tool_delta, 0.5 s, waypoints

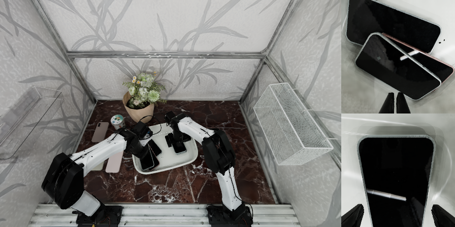R 42 812 422, 1 100 6, 95 -3 32, 87. L -159 769 335, 9 99 14, 85 0 -53, 3. Camera 847, 0 78 62, 100 0 0

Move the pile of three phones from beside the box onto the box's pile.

R508517395502500487501 L498500501500499501501
